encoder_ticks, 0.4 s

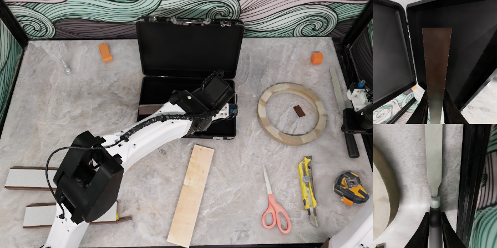R joints -26 123 88 -46 -3 -24, 396 -485 20, 17 -2 -99, -2 -100 2, 20. L joints -45 128 104 -43 -29 47, 423 -6 90, 59 9 -80, -80 -3 -60, 22. Camera -1 7 840, 45 0 -89, 0 -100 0
1755,3452,3044,1524,2013,1771,20,1539,3505,3234,1560,1723,2586,22

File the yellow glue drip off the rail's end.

1756,3452,3038,1557,2000,1767,0,1573,3495,3230,1747,1733,2743,0
